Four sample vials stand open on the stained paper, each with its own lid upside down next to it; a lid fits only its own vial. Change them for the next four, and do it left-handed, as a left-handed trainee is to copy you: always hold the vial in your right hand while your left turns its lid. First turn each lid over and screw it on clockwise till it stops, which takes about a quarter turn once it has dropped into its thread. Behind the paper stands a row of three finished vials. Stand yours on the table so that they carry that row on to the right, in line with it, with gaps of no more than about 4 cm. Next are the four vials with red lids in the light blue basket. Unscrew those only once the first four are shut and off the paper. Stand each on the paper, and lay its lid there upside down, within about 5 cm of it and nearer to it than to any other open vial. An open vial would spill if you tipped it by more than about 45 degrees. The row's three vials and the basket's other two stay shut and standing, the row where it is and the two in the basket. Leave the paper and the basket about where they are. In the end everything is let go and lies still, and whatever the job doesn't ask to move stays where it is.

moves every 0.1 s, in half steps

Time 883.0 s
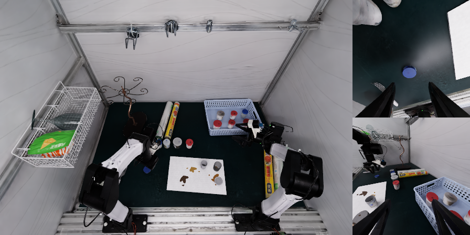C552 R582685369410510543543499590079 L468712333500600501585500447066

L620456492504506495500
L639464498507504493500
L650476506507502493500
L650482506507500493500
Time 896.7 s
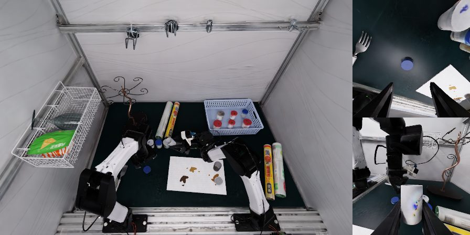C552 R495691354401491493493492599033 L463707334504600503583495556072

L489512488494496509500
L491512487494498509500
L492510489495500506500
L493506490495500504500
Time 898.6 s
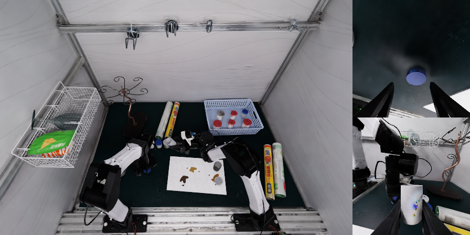C552 R495691354401491493493492599033 L461724329499600496583503556072

L501528522509500496500
L500520520508500497500
L500510517508500497500
L499506513506502498500
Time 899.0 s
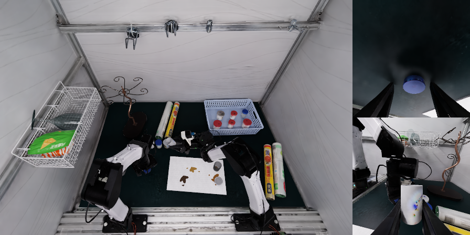C552 R495691354401491493493492599033 L461727331499600498582501557072

L499504508
L497502507
L499502506
L499502506
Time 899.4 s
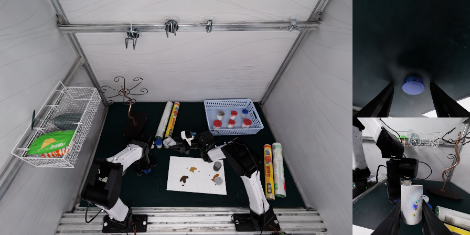C552 R495691354401491493493492599033 L461727331500600499583501556072

L499502506
L498500504
hold
hold
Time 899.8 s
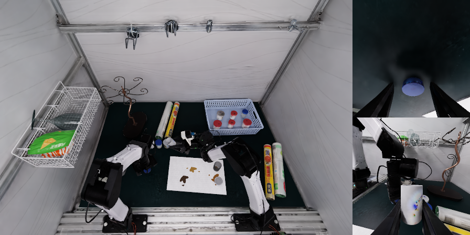C552 R495691354401491493493492599033 L461727332500600500583500556072

hold
hold
L500500500500500500463
L500500500500500500463
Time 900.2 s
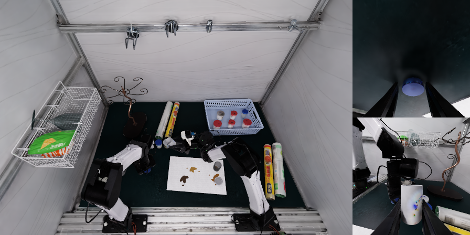C552 R495691354401491493493492599033 L461727332500600500583500556047

L500500500500500500480
hold
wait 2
L500474497499496498506
L500446497499492496500
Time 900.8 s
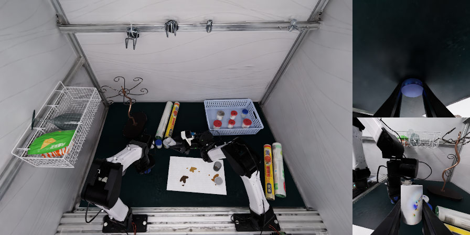C552 R495691354401491493493492599033 L461727331500600499583501556039

L502394499496468478500
L506348505497444458500
L512322503495426445500
L521320488488420439500
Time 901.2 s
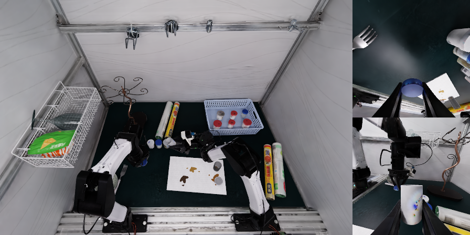C552 R495691354401491493493492599033 L458706335515599505564487575039

L538340480481426440500
L550356484479434444500
L568380498482446451500
L578396513484454457500
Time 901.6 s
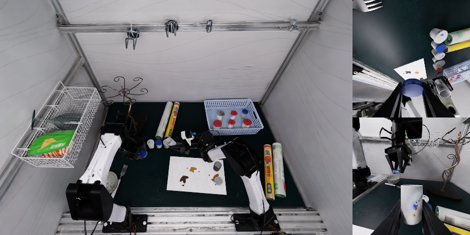C552 R495691354401491493493492599033 L463685337536593509534478592039

L591422531487468468500
L604444546488478477500
L612462557488486484500
L610468564492490489500
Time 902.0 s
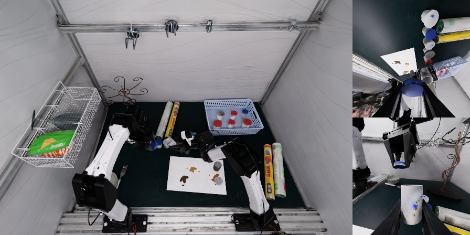C552 R495691354401491493493492599033 L477678344542590508524480595039

L595476557496490491500
L581486548499492491500
L558500530498492494500
L545508522501494494500
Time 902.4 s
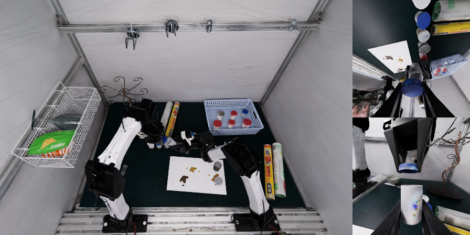C552 R495691354401491493493492599033 L488679351544590507522482596039

L532508517502494496500
L525506511504496495500
L519506506
L515504504
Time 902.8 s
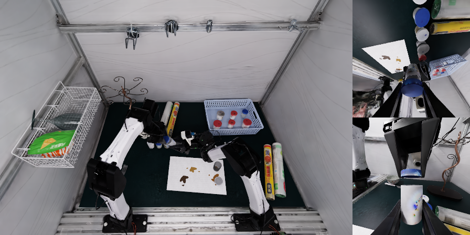C552 R495691354401491493493492599033 L490680352545589508520481596039

L514498502
L516496501
L514496499
L514496499
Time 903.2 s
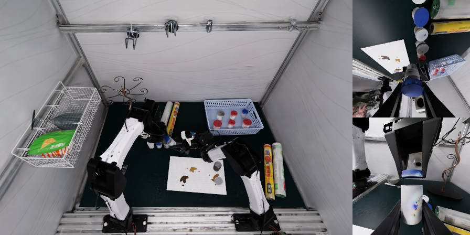C552 R495691354401491493493492599033 L490680352545589509520481596039

L512496499
L507498500
L503498500
hold
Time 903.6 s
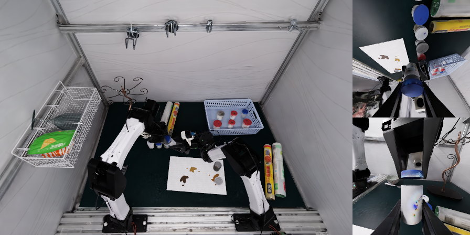C552 R495691354401491493493492599033 L491680353545589509519480596039

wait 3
L500500497
L499502498498500497500
L498504497
L499506498
L500508500
L501508502
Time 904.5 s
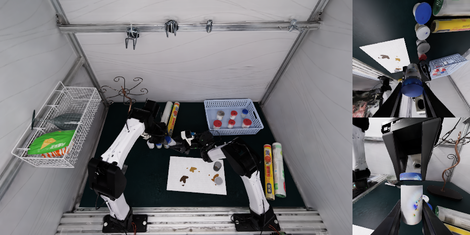C552 R495691354401491493493492599033 L492681352546588508519481596039

L502510503
L504512502
L507514503
L510514503
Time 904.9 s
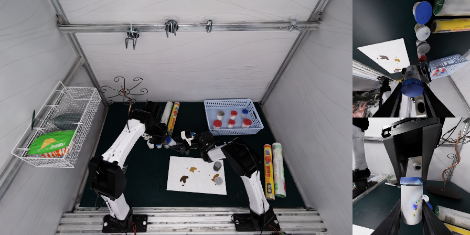C552 R495692354401491493493493600033 L492683353547588508519481596039

L508516501
L506516501
L503512500
L501510502
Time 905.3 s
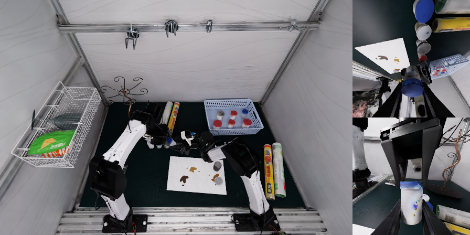C552 R495692354401492493493493600033 L493685353547588508519481596039

R500496500 L500508500
R500494500 L500508497
R500494500 L499508498
R500496500 L499508498
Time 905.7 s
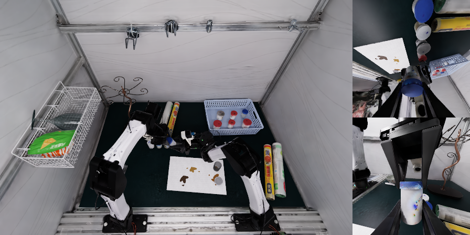C552 R495692354401492493493494600033 L493685353547588509519480596039

R500494500 L499508498
R499494498 L499508498
R499496498 L499506498
R499494498 L498506497
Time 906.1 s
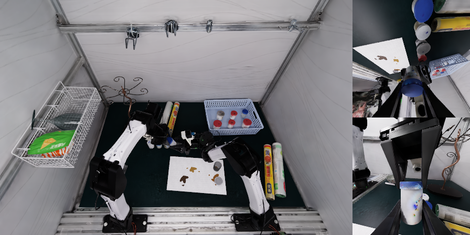C552 R495692354401492493494494600033 L494685353547588509519480596039

R499494498 L498504497
R499494498 L500504497
R499494498 L499506498
R499494498 L499506498
R499494498 L499504498
R499494498 L500506497513528505500
R499494498 L500508497530556508500
R499494498 L500508497543582511500
R499496498 L500508497551596513500
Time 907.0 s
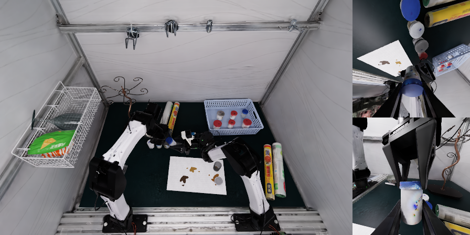C552 R495692354401492493493493600033 L494685353548587510540469586039

R498496501 L500510497554604513500
R498496501 L499510498555608515500
L499510498555608515500
L496510498556608516500
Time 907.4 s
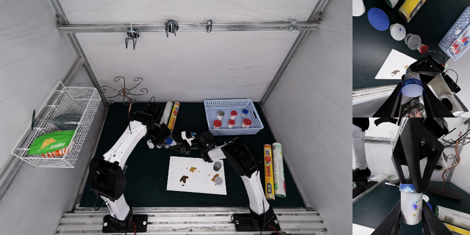C552 R495691354401491492493492599033 L495684353548587510575453547039

L497512500558608515500
L497512500558608515500
L496514498558608515500
L496514498556610516500
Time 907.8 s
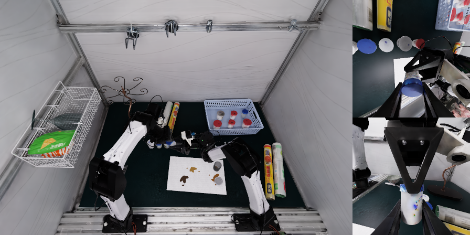C552 R495692354401491492493492599033 L495685353548587510587452492039

L496514498556610516500
L496514498556610516500
L496514498556610516500
R500496503 L496514498556610516500
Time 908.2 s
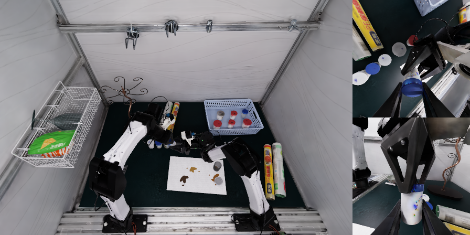C552 R495692354401491492493493599033 L495685352549587510572467439039

R500496503 L496516501556610516500
R500496503 L496516501558610515500
R500496503 L496516501559610517500
L500500500500500500500
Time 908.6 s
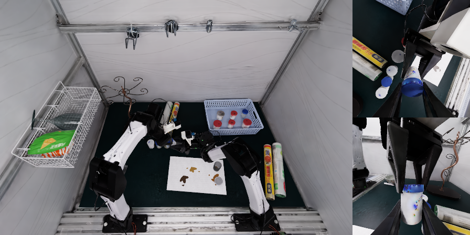C552 R495692354401491494495491599033 L495685353548587510540488409039

L500500500500500500500
R499500496 L500500500494494499500
hold
hold
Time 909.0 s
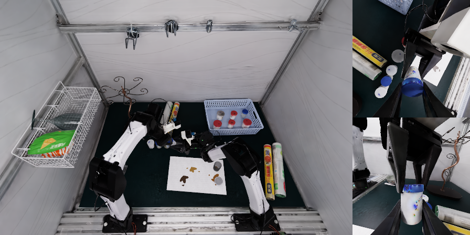C552 R495692354401491493494493600033 L495685352548587510543487411039

hold
L500502500503504500536
L501502502503504500536
R501506502 L501500502502504499522
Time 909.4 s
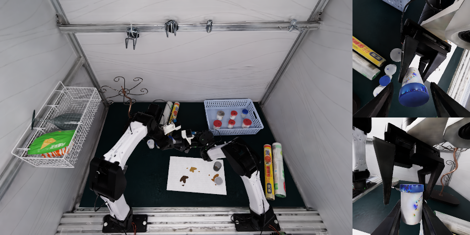C552 R494687354401487492493486599033 L495686351547588509542486410074

R504528499489500491490 L502492506
R504536499485500489490 L502492506
R504534499485500489490 L502492506
R504528499489500491490 L501488504508498487500
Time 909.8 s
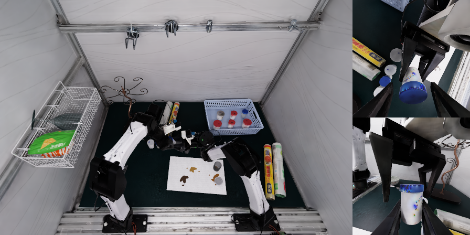C552 R495690354401490492493490599033 L495686351547588509541487410074

R503516500494502495490 L501486504513496473500
R503506500 L500484500520494456500
L497470500528492443500
R501496502 L503456508530494446500
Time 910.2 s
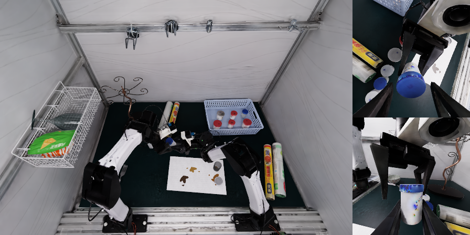C552 R495692354401492492493494600033 L493690349559580514542484411074

R501492502 L513448515531496453500
R500494500 L518452519523498466500
R500494500 L514464512515500477500
L509470509510498483500
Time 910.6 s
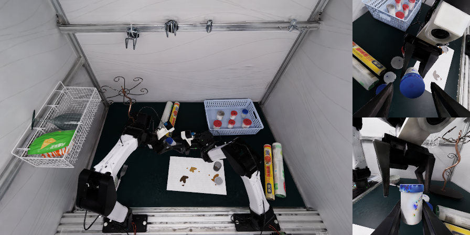C552 R495692354401491493493493600033 L494686351569570521541487410074

L504476502506498488500
L502480499505498489500
L500480497504498492500
L499482498503498493500
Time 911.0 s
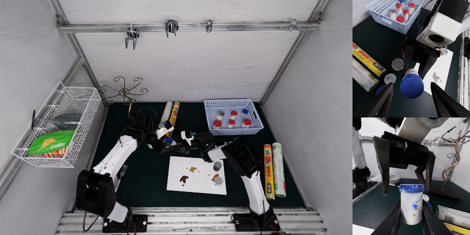C552 R495692354401491493494493600033 L495685351571567523541487410074

L500486500
L500496500
hold
hold
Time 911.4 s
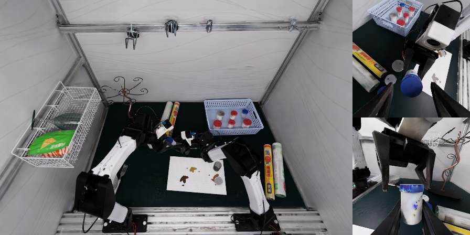C552 R495691354401491493494492600033 L495683351572565523541487410074

hold
L500502500501500502460
L500502500501500502460
L500502500501500502476
